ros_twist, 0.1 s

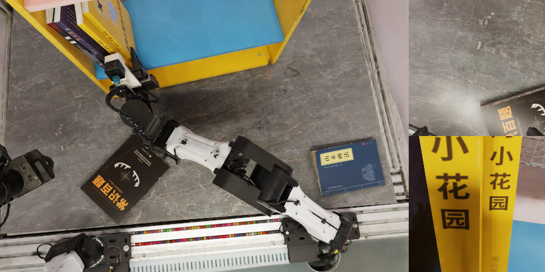R 465 148 174, 99 14 7, 13 -98 16, 22. L 205 369 184, 30 13 -95, 41 -91 0, 79. Camera 142 -7 756, 18 -1 -98, -9 -100 0

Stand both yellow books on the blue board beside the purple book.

right_twist: {linear: {x: 0.002, y: 0.017, z: -0.024}, angular: {x: -0.08, y: -0.02, z: -0.01}}
right_gripper: {position: 0.000}
left_twist: {linear: {x: 0.000, y: 0.000, z: 0.000}, angular: {x: 0.00, y: 0.00, z: 0.00}}
left_gripper: {position: 0.079}
